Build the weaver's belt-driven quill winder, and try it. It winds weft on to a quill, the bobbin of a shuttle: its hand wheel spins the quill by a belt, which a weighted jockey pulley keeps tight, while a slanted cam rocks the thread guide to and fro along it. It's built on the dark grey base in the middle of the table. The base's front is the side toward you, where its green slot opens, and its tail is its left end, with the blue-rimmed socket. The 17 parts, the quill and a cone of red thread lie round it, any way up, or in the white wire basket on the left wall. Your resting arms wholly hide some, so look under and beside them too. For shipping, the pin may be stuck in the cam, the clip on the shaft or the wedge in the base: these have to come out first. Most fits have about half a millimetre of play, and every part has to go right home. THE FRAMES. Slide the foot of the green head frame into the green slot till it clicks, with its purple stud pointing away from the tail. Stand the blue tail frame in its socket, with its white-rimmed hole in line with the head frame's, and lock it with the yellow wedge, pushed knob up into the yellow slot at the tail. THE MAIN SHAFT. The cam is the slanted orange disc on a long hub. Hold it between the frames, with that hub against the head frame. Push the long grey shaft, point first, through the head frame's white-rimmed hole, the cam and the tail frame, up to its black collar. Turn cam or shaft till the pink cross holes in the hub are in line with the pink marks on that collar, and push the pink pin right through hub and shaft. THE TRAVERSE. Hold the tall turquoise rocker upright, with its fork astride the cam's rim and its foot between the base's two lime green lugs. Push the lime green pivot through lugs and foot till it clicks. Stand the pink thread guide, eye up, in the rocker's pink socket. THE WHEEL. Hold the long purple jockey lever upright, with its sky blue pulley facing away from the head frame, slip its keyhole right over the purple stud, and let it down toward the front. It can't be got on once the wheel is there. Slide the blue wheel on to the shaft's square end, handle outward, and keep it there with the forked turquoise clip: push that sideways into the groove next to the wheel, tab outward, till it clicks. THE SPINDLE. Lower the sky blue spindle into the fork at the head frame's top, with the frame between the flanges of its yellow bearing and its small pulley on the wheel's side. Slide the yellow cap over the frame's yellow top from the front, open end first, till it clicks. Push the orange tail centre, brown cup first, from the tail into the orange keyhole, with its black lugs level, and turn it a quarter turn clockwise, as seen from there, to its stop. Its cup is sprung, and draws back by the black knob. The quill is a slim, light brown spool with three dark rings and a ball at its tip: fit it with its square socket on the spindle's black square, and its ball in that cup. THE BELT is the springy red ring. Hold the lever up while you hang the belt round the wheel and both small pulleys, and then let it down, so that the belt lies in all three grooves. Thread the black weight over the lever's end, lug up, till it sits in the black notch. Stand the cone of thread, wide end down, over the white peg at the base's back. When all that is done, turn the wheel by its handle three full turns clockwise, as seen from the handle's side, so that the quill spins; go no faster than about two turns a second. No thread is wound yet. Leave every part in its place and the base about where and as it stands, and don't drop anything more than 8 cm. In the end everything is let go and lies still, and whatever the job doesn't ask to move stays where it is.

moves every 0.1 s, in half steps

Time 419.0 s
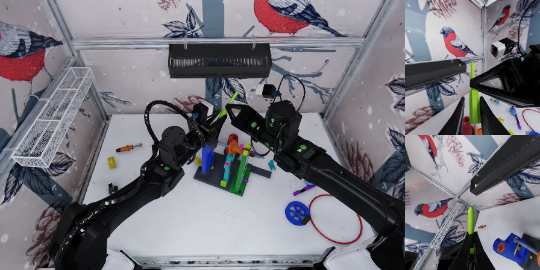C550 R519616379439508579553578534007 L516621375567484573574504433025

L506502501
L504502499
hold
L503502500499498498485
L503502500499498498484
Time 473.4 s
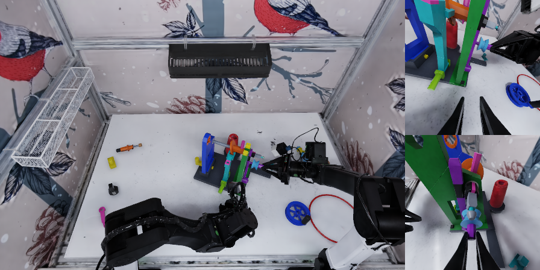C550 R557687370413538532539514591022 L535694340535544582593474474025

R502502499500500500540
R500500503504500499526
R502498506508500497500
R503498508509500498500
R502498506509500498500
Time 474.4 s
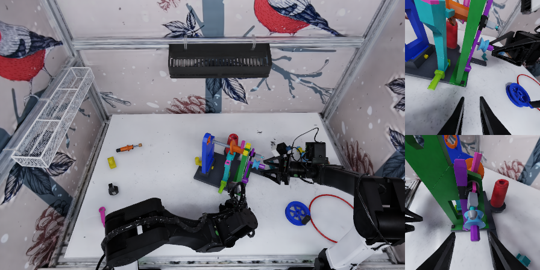C550 R557687370413537531539514591056 L535694340535544582593474474025

hold
R497502502496500498500 L485498504
R494502502492498499500 L470496508500498500500
R491500505484496499500 L458494507
R492500506480496500500 L446490509
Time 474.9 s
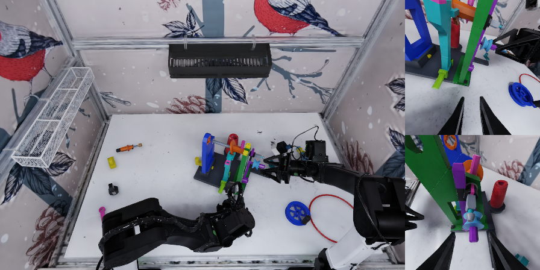C550 R557685372413538531539515591056 L531694341534545582593475475025

R490504503476496501500 L446484509
R488510497473494501500 L448482507
R485510494470494500500 L449484506
R485508494468492502500 L449484506
R484508492468492502500 L451486505
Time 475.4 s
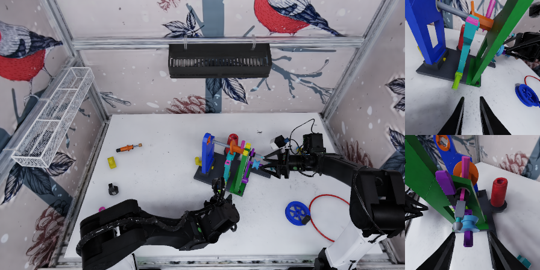C550 R556685374412541525537525589056 L521692343533545583594475476025

R483508491468492502500 L452486504
R482508486470492503500 L455488504
R482508486470492503500 L460488503
R485506487475494504500 L474492502
R479508489480494503500 L486494498
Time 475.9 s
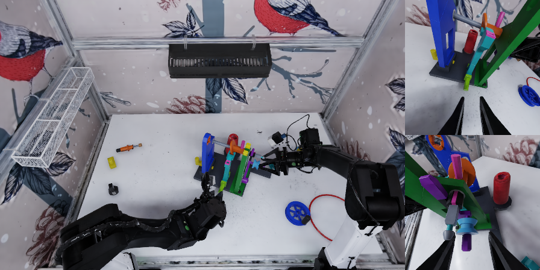C550 R555686375412544518536535586056 L514690344534545583594474476025

R475510487482496503500 L495498496
R470510490485496504500 L495500496
R477510493486498505500 L493500498
R478510497488498504500 L493498498
R478514497490498503500 L494496499
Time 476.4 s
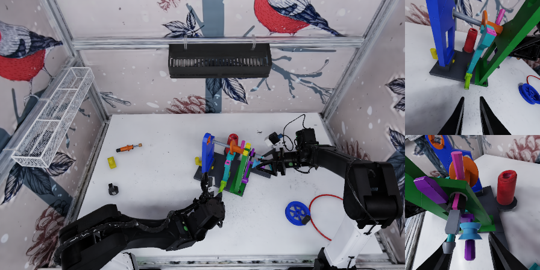C550 R552687374412544516534538586056 L513690343534545582593474475025

R474516495490498503500 L497494500
R476514495491498502500 L500496500
R484514495491500502500
R490516493488500501500
R491516492488500501500
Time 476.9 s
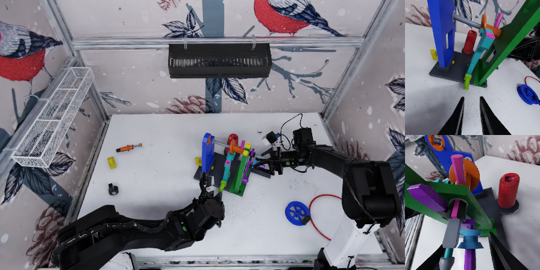C550 R550686375411543516534538586056 L513690344535544582593473475025

R491516489488500501500
R491516489488500501500
R493516490490500500500
R495510494493498500500
R498504497
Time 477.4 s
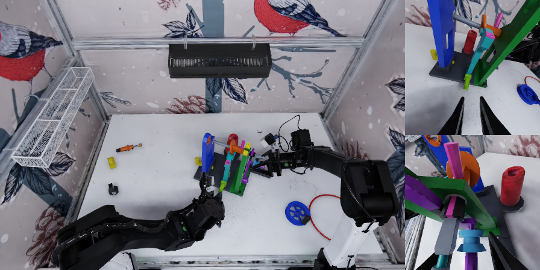C550 R549689374411544514533542585056 L513690344535544582593473475025

hold
hold
R499496498
R500496500
R500496500
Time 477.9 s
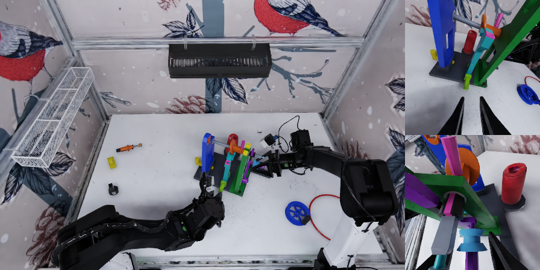C550 R549689373411544513534543584056 L513690343535544582593473475025

R498494501
R500494503
R500494503
R500494503
R500494503
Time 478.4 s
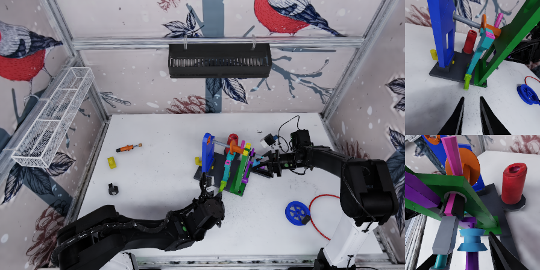C550 R549689373411544513533543584056 L513690343535544582593473475025

R500496503
hold
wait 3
R502498503
R506496505500502503500
R506496505
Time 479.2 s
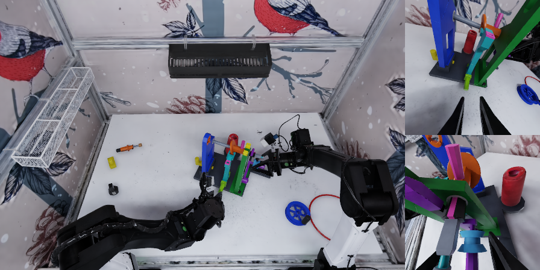C550 R549688374411543513532542585056 L513690343535544582593473475025

R505500504
R505502504
R505502504
R507502502499504498481
R505502504499504498481
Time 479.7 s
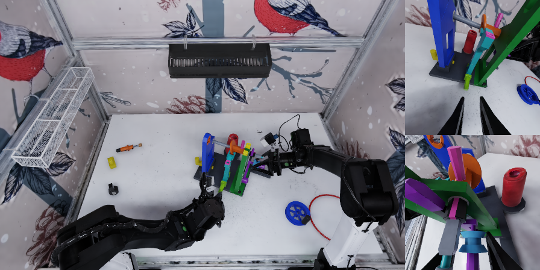C550 R549688374410543513532542585044 L513690343535544582593473475025

R505502504499502498489
R504502502
R504502502
R504502502
R504502502
R504502502
R504502502
R504502502
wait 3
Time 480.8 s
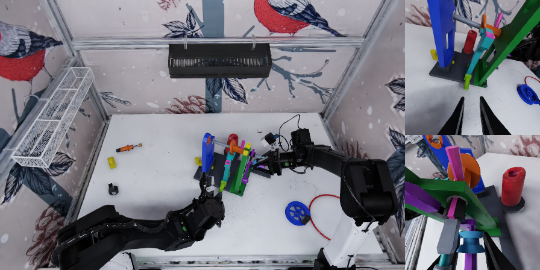C550 R549688374411543513532543584040 L513690343535544582593473475025

hold
R493498488
R486492475500498500500
R480492460
R476490445
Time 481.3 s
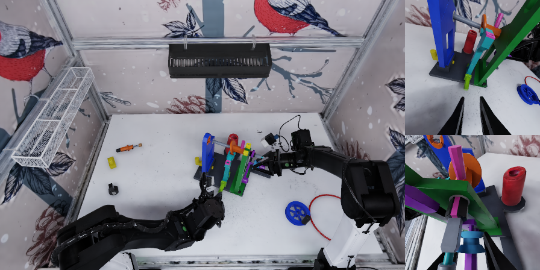C550 R549687372411543513533542584039 L513690343535544582593473475025

R470494432
R467500424
R467512424
R467520422
R469534423494500502500
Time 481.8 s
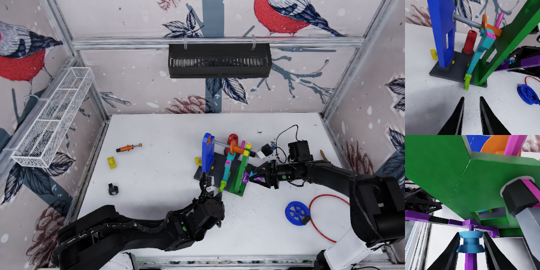C550 R543688359410542512531542585039 L513690343535544582593473475025

R472542434
R475550444
R477552454
R485538471503504498500
R490534480506504498500
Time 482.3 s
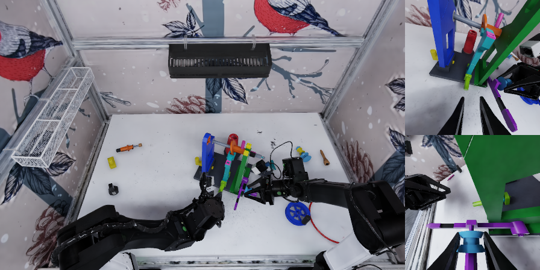C550 R539696349410542511531544584039 L513690343535544582593473475025

R491532485
R491536485
R492534486
R494526489
R495522494
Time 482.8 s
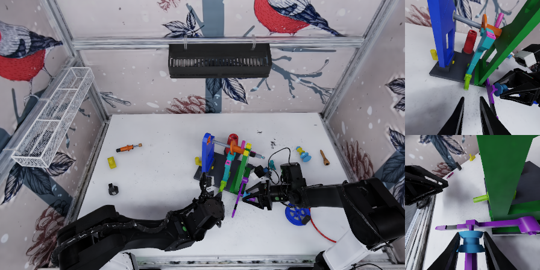C550 R538701347410542511531544584039 L513690343535544582593473475025

R495522494
R495524494
R495524494
R496518495
R498512497
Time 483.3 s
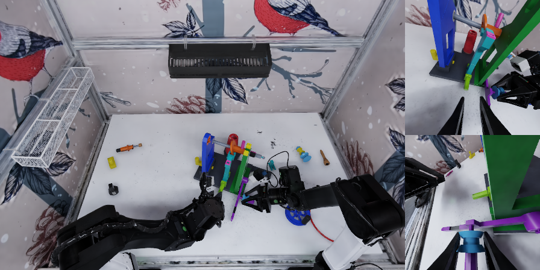C550 R538705346410542511531545584039 L513690343535544582593473475025

R499506498
R499504498
R499504498
R499504498
R499504498
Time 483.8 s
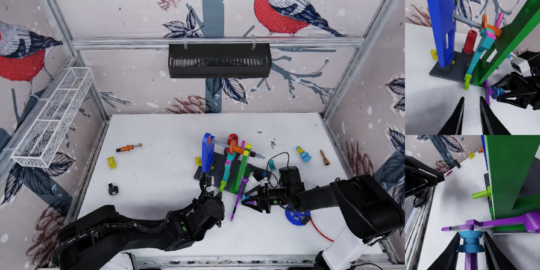C550 R538705346410542512532543585039 L513690343535544582593473475025

hold
hold
hold
hold
hold
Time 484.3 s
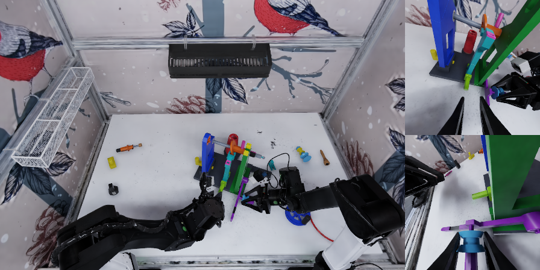C550 R538705346410542513532542585039 L513690343535544582593473475025

R499502498499500498520
R499502498497500500520
R498500497498500501512
R497496492
R497496492
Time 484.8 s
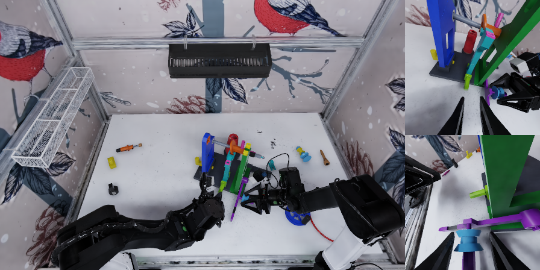C550 R538706346411544514534542584059 L513690343535544582593473475025

R496494495
R496494498
R496494498
R496494498
R498496497
R499496498
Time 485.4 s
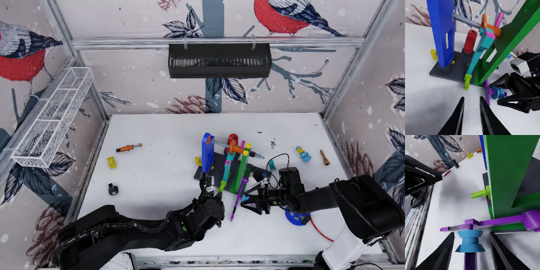C550 R538706346411543514533542584059 L513690343535544582593473475025

hold
hold
hold
hold
R511496501 L491494517498498507500
R521492501 L480490536494496515500
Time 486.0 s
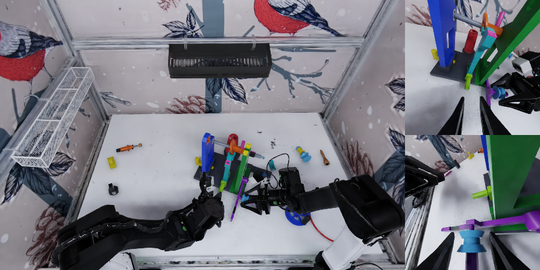C550 R538706346410542513532543584059 L512690344533546582594475476025

R533488500 L458476563488492524500
R540482500 L447460579484492528500
R538478496 L418448581476494534500
R535478493 L393444574468496537500
R529480495 L371438552458498534500
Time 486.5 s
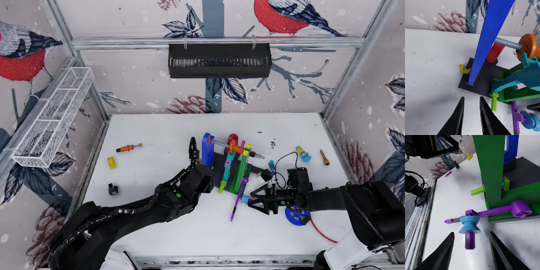C550 R544703345410542514534543584059 L495682363512559580599490492025

R526482495 L360438527453502534500
R519474505499500496485 L354438491447504526500
R517466515498504491485 L354438464445506520500
R519446528495508484491 L364438435446506511500
R528436536490514477500 L377436415449506506500
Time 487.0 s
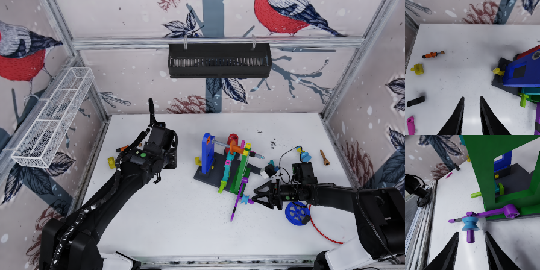C550 R547696348412544515535542583044 L463668367496579561600503503025

R544430527479522466500 L404444405454508500500
R556432510470528458500 L424448402459508496500
R575458480452536444500 L452458411467508493500
R591482458436544436500 L469464423475508491500
R610524433421552427500 L490474445485508491500
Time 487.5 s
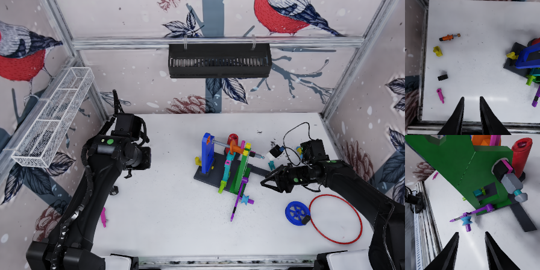C550 R556682352428566521558541570044 L447660355494590542600504505025

R623552418413556420500 L502480463492508493500
R635568404411556414500 L510480480498508494500
R642568399415554409500 L509478488504506495500
R640560403422550408500 L510476493505506494500
R637548405429544408500 L509476495506504495500
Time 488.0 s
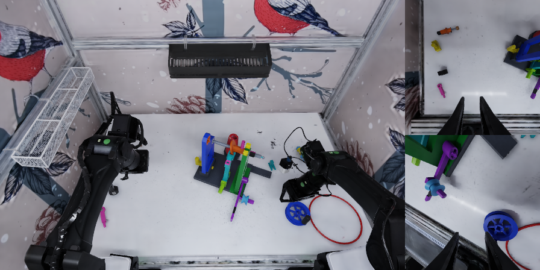C550 R576692338470595497591529529044 L447660352496592539600503503025

R620530420445532421500 L508478497506504495500
R604520432458524432500 L503484498505502496500
R577518449471516449500 L502492499
R557524456479510463500
R541520461482506476500
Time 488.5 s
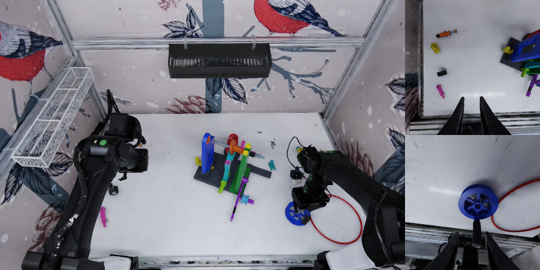C550 R588698330498598481599505513044 L448657351499591541600500501025

R530512470487504483500
R524502482490502487500
R522500483491502489500
R521500481491500489500
R519500483490500490500
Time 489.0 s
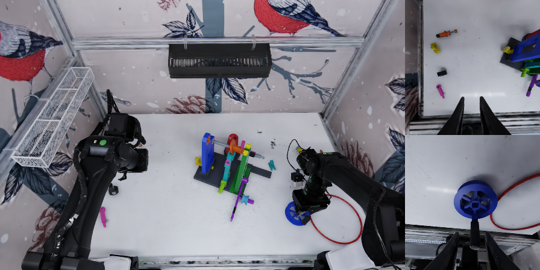C550 R590699329501598480599502512044 L448657351499591541600500501025

R517500482491500492500
R512500483491500495500
R507498487492500496500
R503500490
R501500494
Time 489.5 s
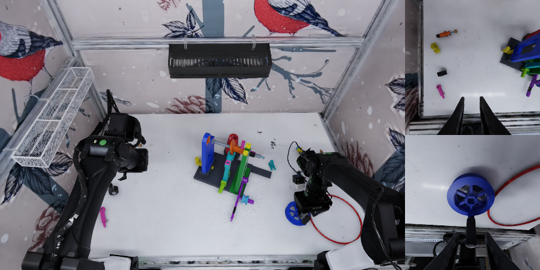C550 R592699327504597476599499512044 L448657351499591541600500501025

hold
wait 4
R498510497
R497520492498502501500
R497528490
R499530496
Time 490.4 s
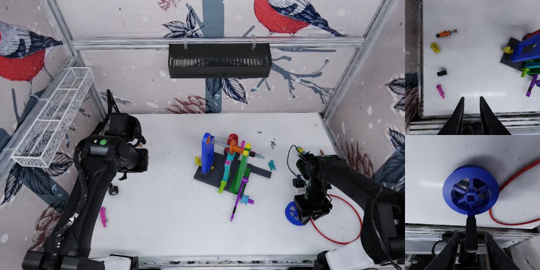C550 R592701324504596472599499512044 L448657351499591541600500501025

R500528503
R498524507
R499522508506502501500
R499522508
R500522507
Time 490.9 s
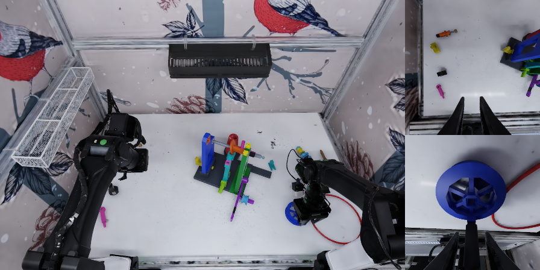C550 R592705323504596472599499512044 L448657351499591541600500501025

R500520507
R499516508
R499510511
R499506511504502502468
R497506510504502502468
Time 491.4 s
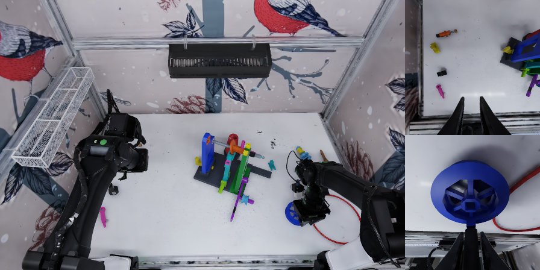C550 R592707323504596472599499511023 L448657351499591541600500501025

R499504508504500502483
R497504510504500502495
R497504510504500502495
R497504510504500502495
R499504508504500502505
R499504508
R498504507
R498504507
R499504506
R499502506
R499502506
R499502506
R499502506
R499502506
R499502506
R499502506
R501502504
R500502503
R498488504
R498472504
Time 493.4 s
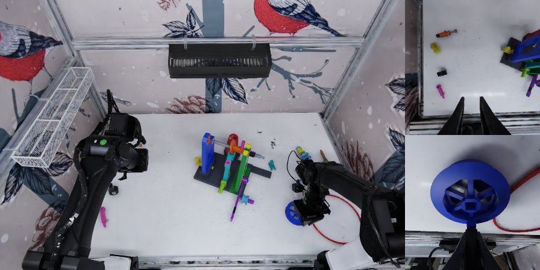C550 R592707323503596472599500510017 L448657351499591541600500501025

R498450504
R500428503
R501420494
R502420473492500499500
R502438460486500498500
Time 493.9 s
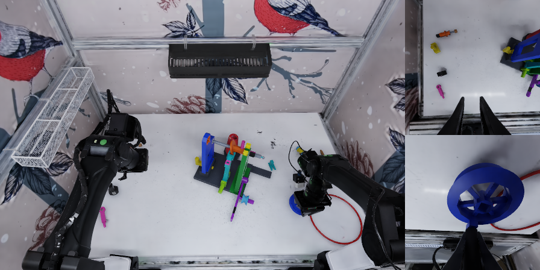C550 R592700329503598481599499510017 L448657351499591541600500501025

R503454455483500498500
R503464458486500498500
R502466463486500498500
R502466466489500499500
R502466466489500499500
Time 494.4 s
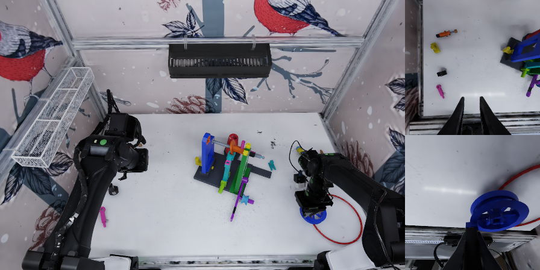C550 R592698328503598479599499510017 L448657351499591541600500501025

R502470466489500499500
R503478468489500499500
R501488469486500498500
R501494474489500499500
R501496484492500499500
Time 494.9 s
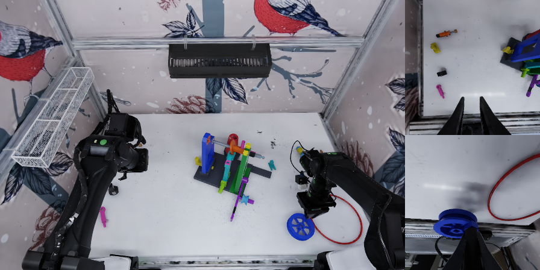C550 R592695324503597475599499511017 L448657351499591541600500501025

R501498492
hold
hold
hold
R500502503
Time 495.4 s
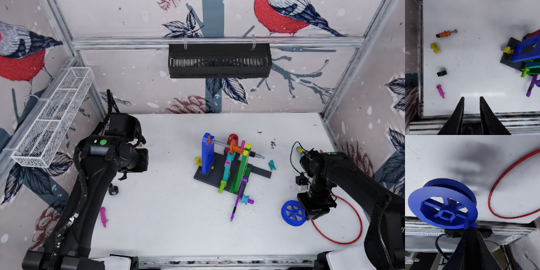C550 R592694323503596474599499511017 L448657351499591541600500501025

hold
hold
hold
hold
hold
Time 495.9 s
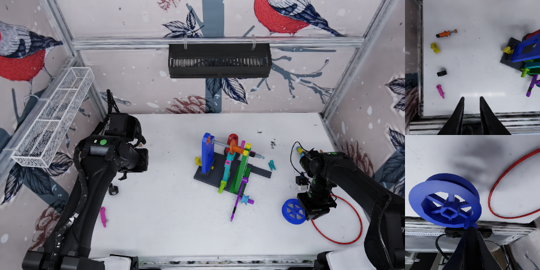C550 R592694323503596474599499511017 L448657351499591541600500501025

hold
hold
hold
hold
hold
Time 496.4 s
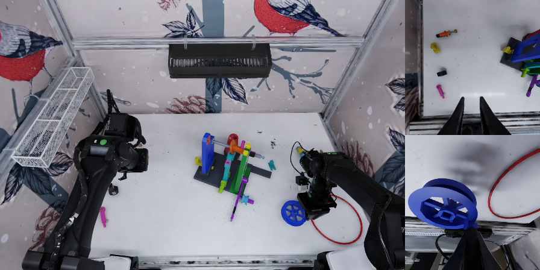C550 R592694323503596474599499511017 L448657351499591541600500501025

hold
hold
hold
hold
hold
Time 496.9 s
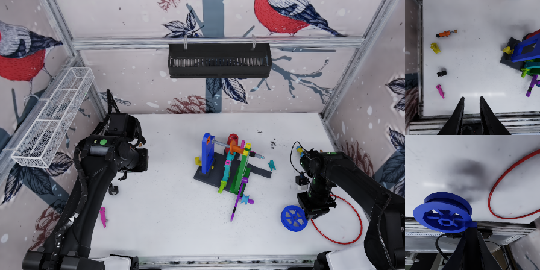C550 R592695324503597474599499511017 L448657351499591541600500501025

hold
hold
hold
hold
hold
